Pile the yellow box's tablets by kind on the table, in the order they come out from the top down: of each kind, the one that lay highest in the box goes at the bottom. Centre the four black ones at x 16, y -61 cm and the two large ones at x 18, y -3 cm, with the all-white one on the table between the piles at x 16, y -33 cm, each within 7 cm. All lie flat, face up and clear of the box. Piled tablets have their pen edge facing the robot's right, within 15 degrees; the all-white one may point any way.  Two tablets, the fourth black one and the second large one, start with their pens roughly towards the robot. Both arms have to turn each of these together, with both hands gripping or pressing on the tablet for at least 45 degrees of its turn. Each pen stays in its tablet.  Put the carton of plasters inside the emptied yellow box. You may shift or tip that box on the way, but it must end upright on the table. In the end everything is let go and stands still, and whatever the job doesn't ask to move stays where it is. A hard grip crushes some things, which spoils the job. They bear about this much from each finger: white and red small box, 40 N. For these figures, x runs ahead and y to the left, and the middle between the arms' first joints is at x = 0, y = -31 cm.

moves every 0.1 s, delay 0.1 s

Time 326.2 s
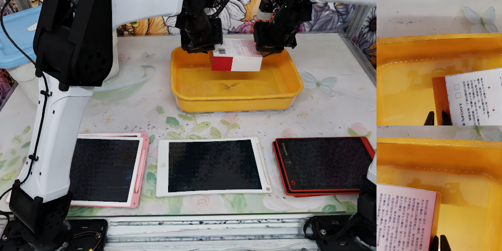C548 R551615412479590539598517514004 L517611414526583550597476491008

R475513500504494512500 L527522490500506494500
R475518501504494512500 L527531491500506494500
R475521503504494512500 L527535492501506493500
R474520505504495512500 L527533494501506493500
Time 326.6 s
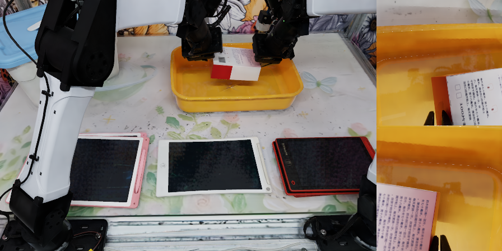C548 R552623410479589539598517514004 L517620412525584548597476490008

R474521505504495511500 L527529495502505492500
R475521504503495511500 L527522496502505492500
R475518503502494511500 L527517495503505492500
R475515503502494511500 L526514495503505492500
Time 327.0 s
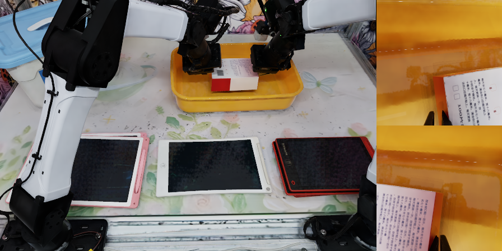C548 R551630411478589541597517515004 L517629412525584548597477491008

R475514503502495511500 L526512495503505492500
R475512502502495511500 L526510495502505492500
R476510502502495511500 L526508495502505492500
R475506501501494510500 L526506495502505492500
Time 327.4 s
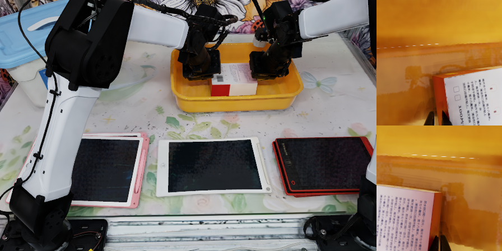C548 R552634412478588542597517515004 L517633413525584549597476490008

R475506499500494510500 L526506494502506493500
R477506498500495509500 L522507493501505494500
R479506498499495508500 L519507492500505495500
R486506498499497506500 L511509492499503497500
